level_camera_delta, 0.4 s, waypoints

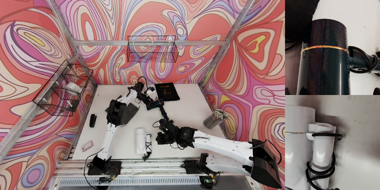R 95 711 207, -49 86 16, 87 47 15, 0. L 86 735 524, 81 58 -8, 28 -51 -82, 89. Camera 799, -1 77 64, 100 1 0

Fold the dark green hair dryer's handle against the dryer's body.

R500500500499500500500 L502524500499500503461
